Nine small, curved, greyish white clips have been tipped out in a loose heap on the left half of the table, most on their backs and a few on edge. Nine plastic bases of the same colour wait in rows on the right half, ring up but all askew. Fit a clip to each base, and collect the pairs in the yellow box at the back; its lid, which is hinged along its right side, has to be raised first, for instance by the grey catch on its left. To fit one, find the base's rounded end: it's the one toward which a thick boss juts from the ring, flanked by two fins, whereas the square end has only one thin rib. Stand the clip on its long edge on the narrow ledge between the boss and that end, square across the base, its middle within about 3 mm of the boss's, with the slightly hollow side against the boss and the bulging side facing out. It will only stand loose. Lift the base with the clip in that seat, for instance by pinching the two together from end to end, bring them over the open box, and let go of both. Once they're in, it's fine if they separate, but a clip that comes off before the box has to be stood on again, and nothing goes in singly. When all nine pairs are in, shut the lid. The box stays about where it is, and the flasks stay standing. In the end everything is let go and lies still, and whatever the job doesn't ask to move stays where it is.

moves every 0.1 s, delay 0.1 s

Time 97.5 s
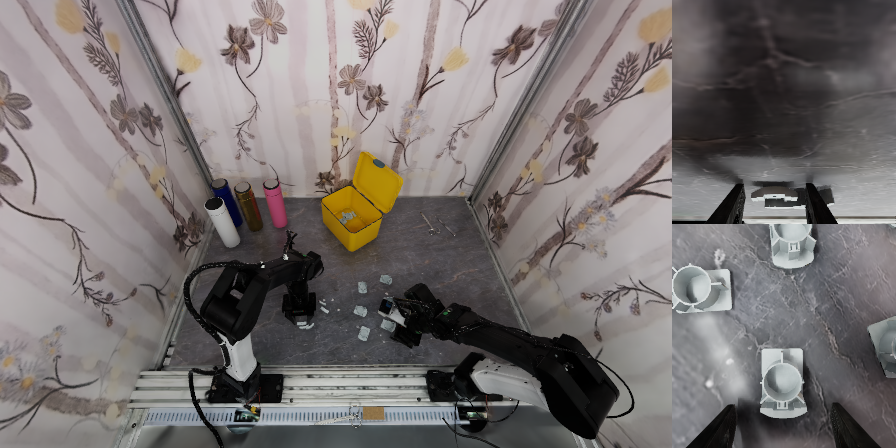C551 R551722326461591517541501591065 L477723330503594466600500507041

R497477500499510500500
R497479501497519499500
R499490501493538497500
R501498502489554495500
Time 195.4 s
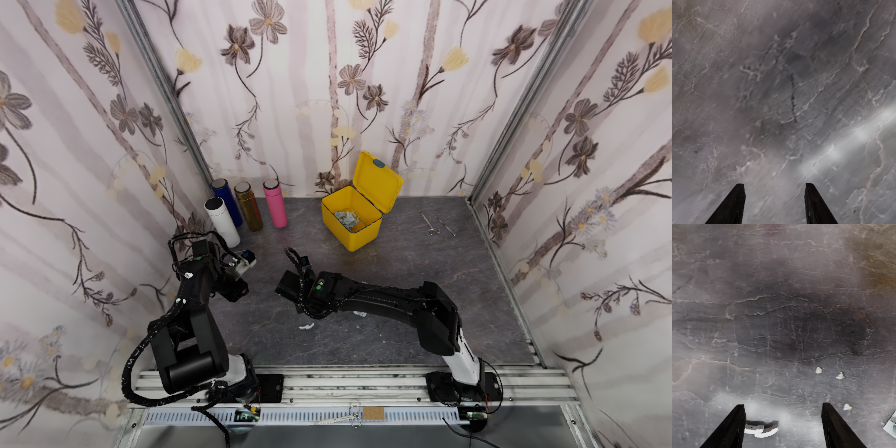C551 R484700344484588545595501532053 L428708351519594528582500443041

R491532457496512499500
R496524473498511500500
R502520489500508500500
R505519499501506500500
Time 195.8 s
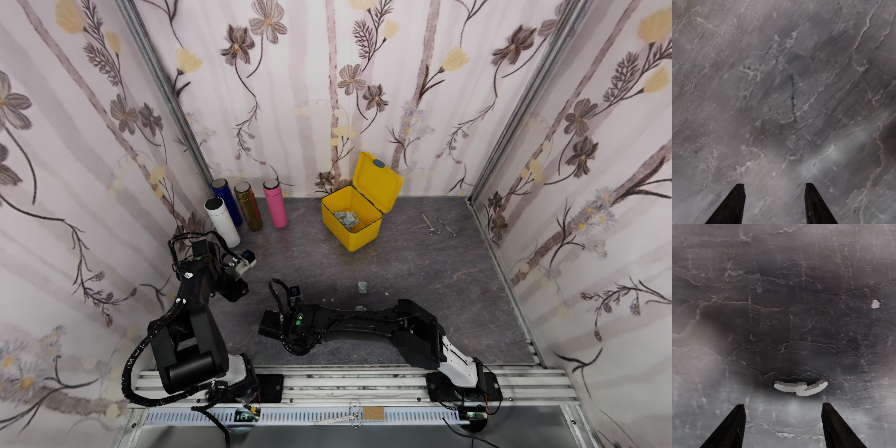C551 R477713324489591540597501525053 L428708351519594528582500443041

R505514502501504500500
R506511502501503499500
R506507502501502498500
R507507501501502498500
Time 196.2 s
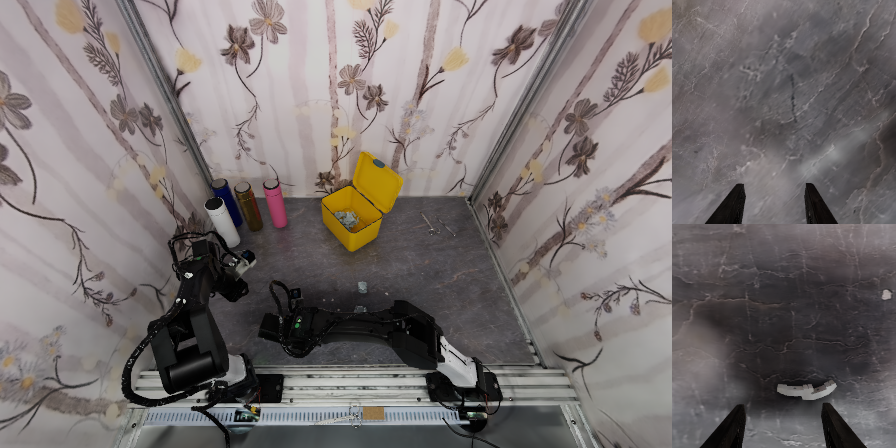C551 R476716324488591540598503522053 L428708351519594528582500443041

R508506501501502497500
R508506501501501497500
R508506501501501497500
R507505501501501497500
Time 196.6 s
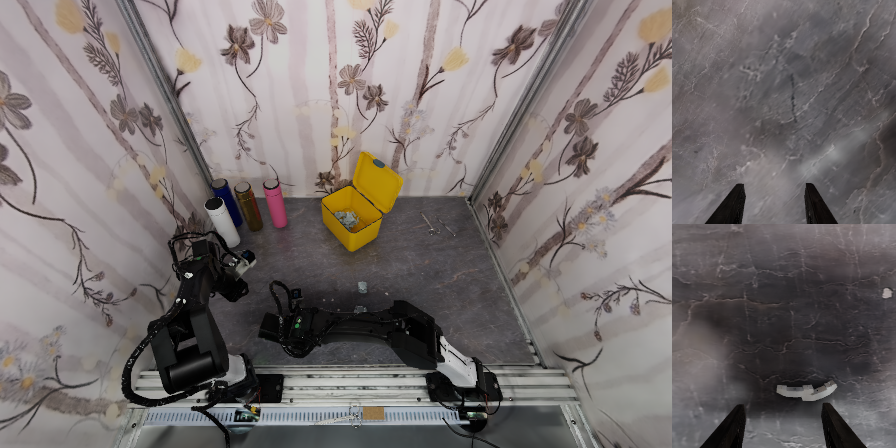C551 R477717324489591540598503521053 L428708351519594528582500443041

R504502501
R502500501
hold
hold
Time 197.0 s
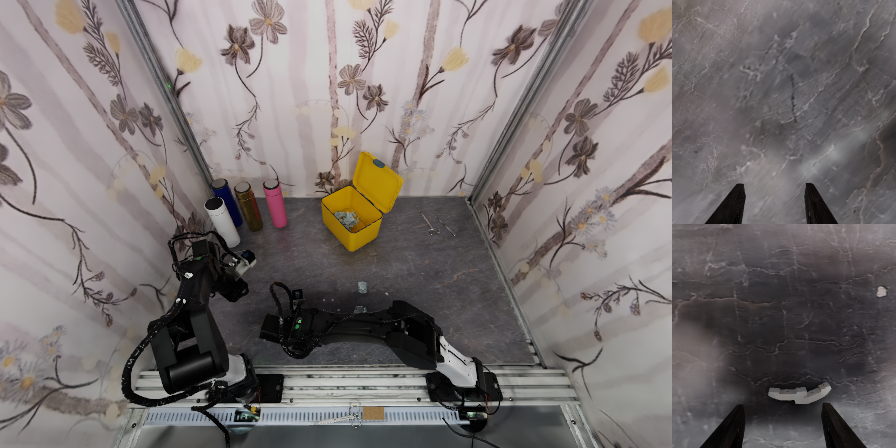C551 R478718325490591541598501520053 L428708351519594528582500443041

hold
hold
hold
hold
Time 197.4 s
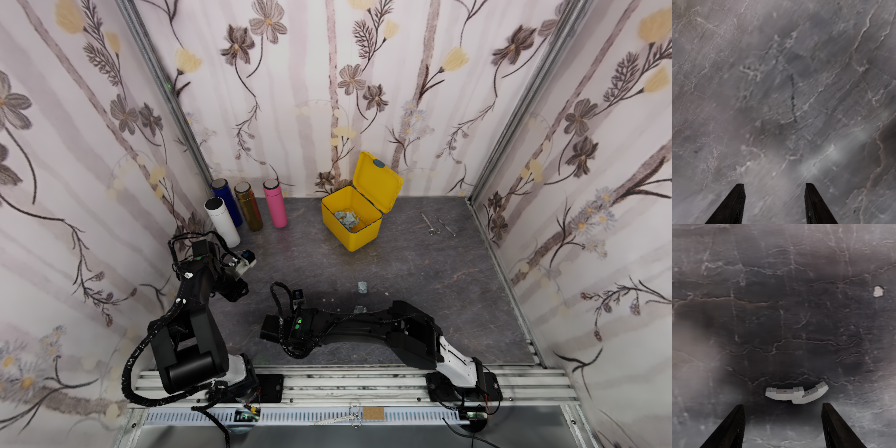C551 R479718325491591541598500520053 L428708351519594528582500443041

hold
hold
R503500501500492501500
R507501501500485500500
R512500502500475501500
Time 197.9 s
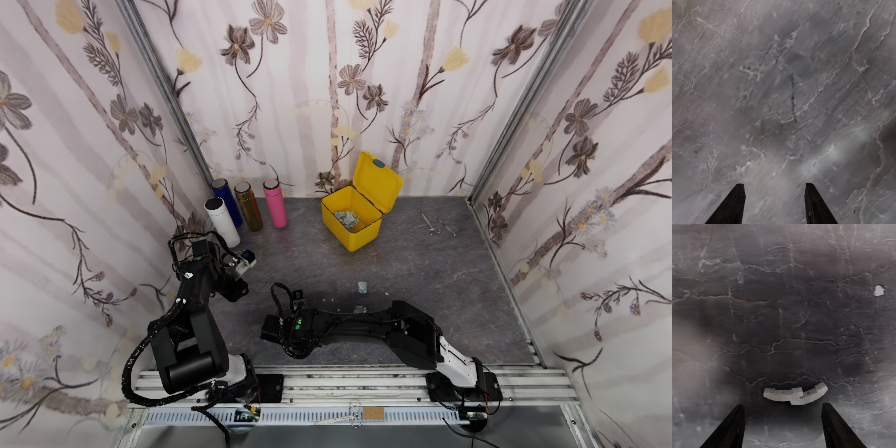C551 R479718325491591541598500521053 L428708351519594528582500443041

R507487504500468505500
R501485505500470507500
R494487504500474508500
R486491501500481508500
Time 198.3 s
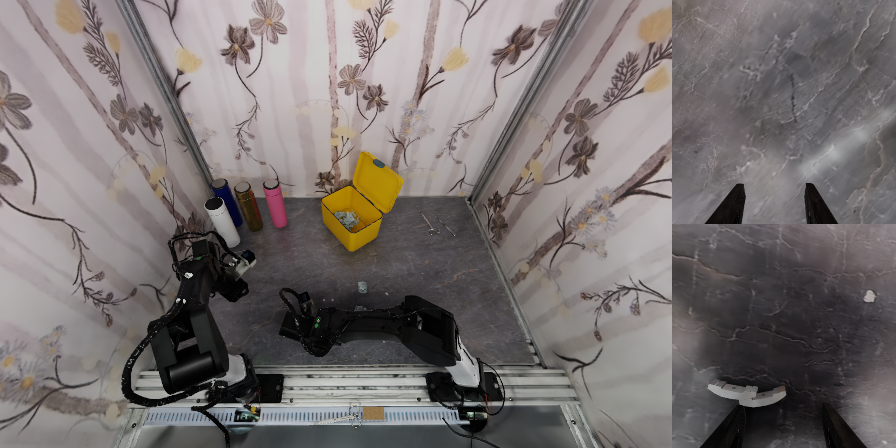C551 R488722326487592537590495544053 L428708351519594528582500443041

R485494499500487508500
R486497499499492507500
R490499499499494506500
R493499498499496505500
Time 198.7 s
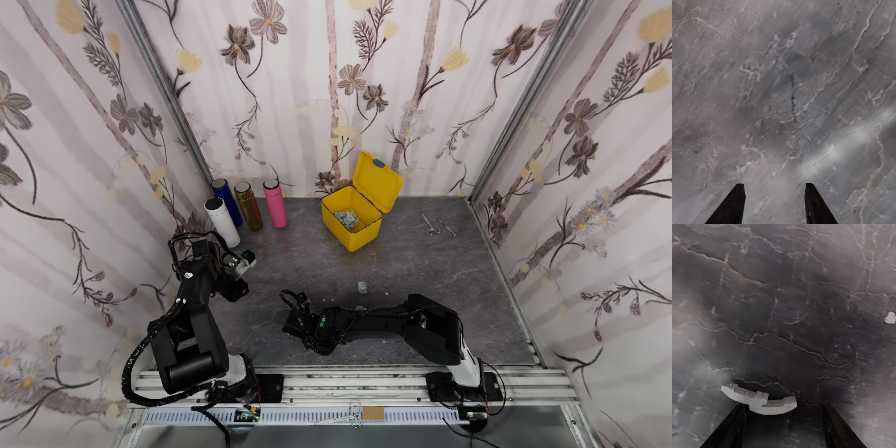C551 R485723326480591536585498553053 L428708351519594528582500443041

R495499498499496504500
R496499498498497503500
R497499498498497502500
R498499498498497502500
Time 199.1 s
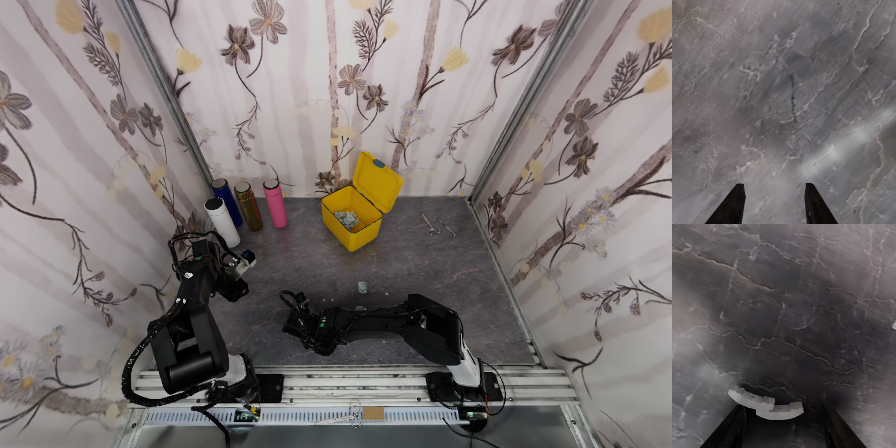C551 R484723327478590537584499554053 L428708351519594528582500443041

R498499498498497502500
R498499498498498502500
R499499498
R500498498
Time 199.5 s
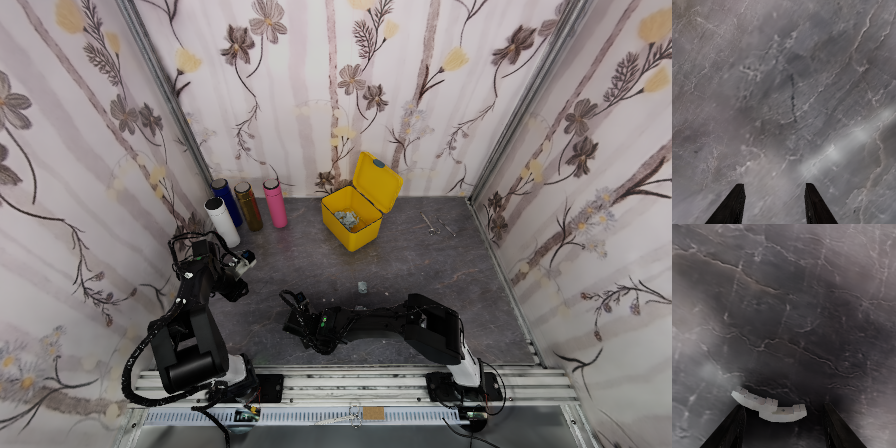C551 R484723327476590536583500555053 L428708351519594528582500443041

R500498498
R501498498
R501498499
R501498499
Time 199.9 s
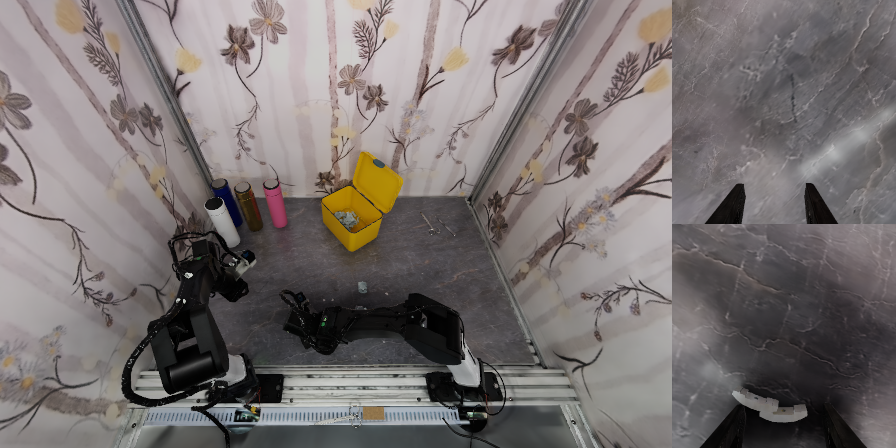C551 R484723326475590535583501556053 L428708351519594528582500443041

hold
hold
hold
hold
hold
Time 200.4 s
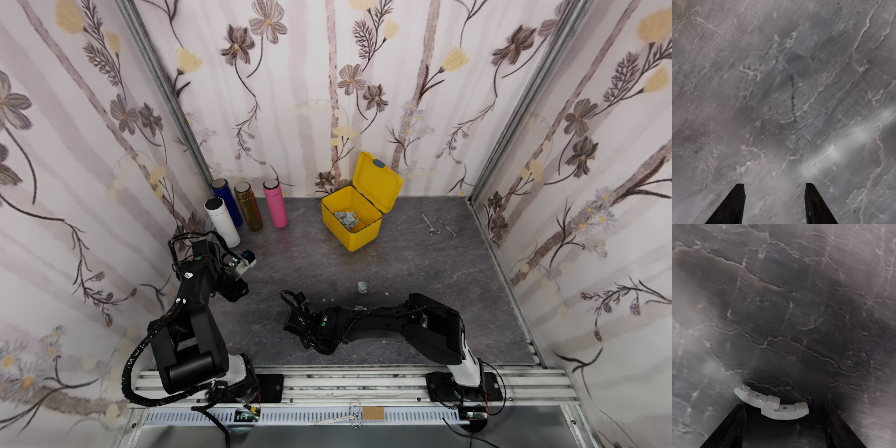C551 R484723326475591534583501556053 L428708351519594528582500443041

hold
R500499501500500500470
R500499501501500500470
R499499501501500500483
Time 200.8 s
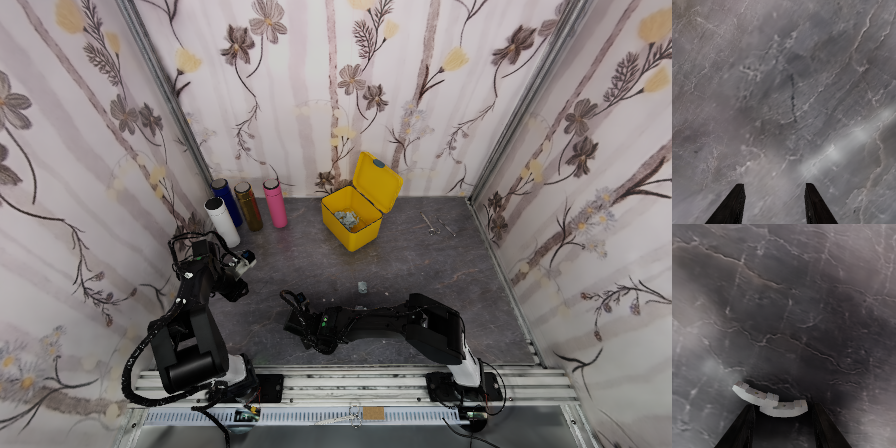C551 R484723326476591534583501556034 L428708351519594528582500443041

R498499501501500501495
R498499501501500501495
R498499501501500501495
R498499501501500501505
R498499501
R499489501
R499480501
R511469502500496500500
R520461504500493501500
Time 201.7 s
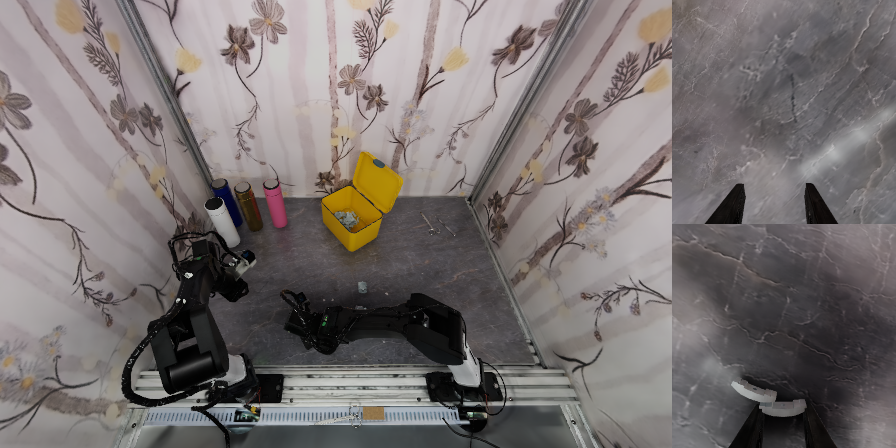C551 R485721326476591534583501556028 L428708351519594528582500443041

R543460509501485501500
R564467512501478500500
R576479513501472499500
R573485513501468500500
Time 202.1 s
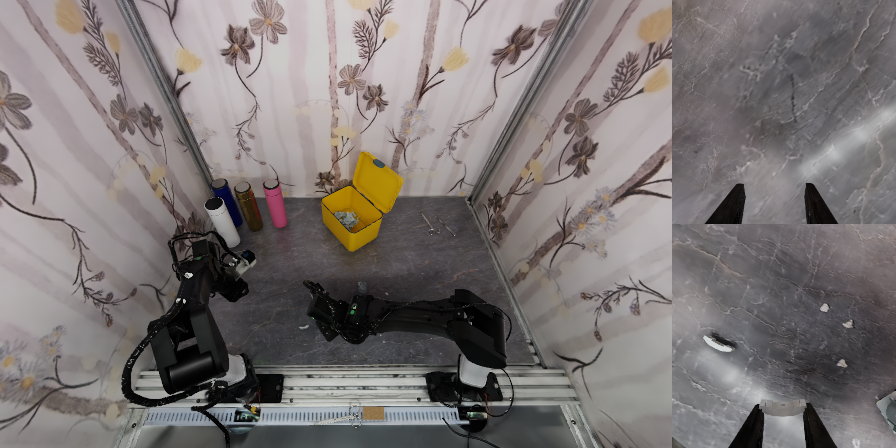C551 R502710329472591531576501565028 L428708351519594528582500443041

R565497511501465501500
R561509509502464502500
R550515506502465502500
R540515504502467503500
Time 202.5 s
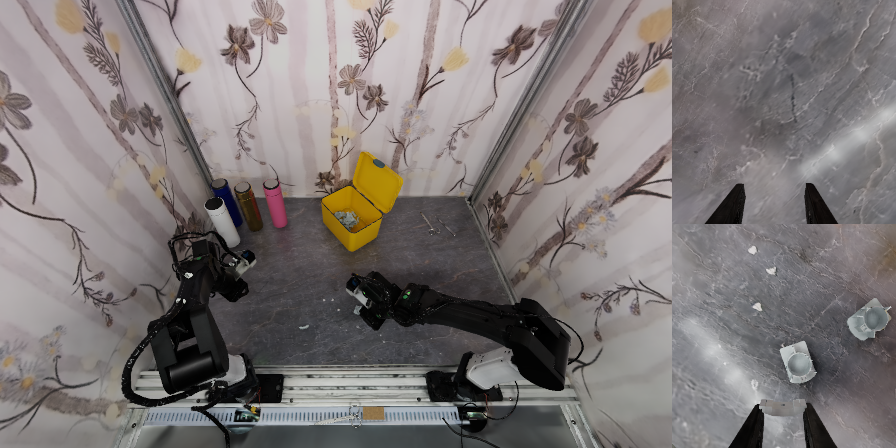C551 R530710334468592523560500580028 L428708351519594528582500443041

R517512504502473504500
R502512504502478505500
R488513503502484504500
R481517502501489504500
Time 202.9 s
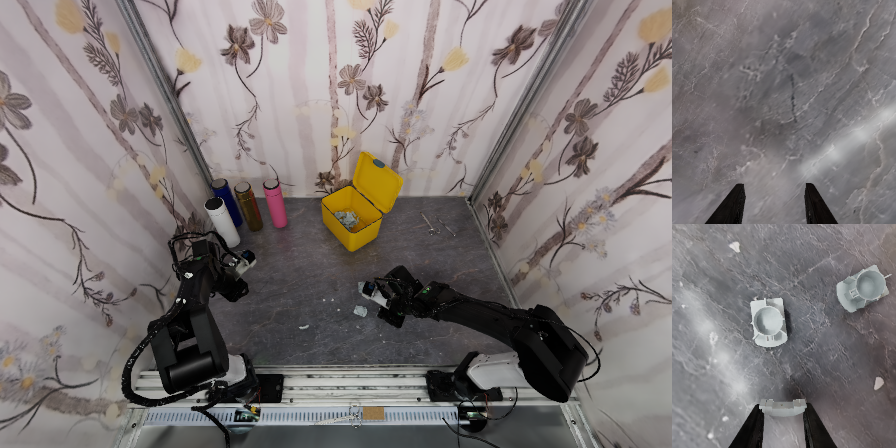C551 R540715336464592517542500591028 L428708351519594528582500443041

R481515503500493503500
R481511504500495503500
R480506504501496503500
R480503505501497503500
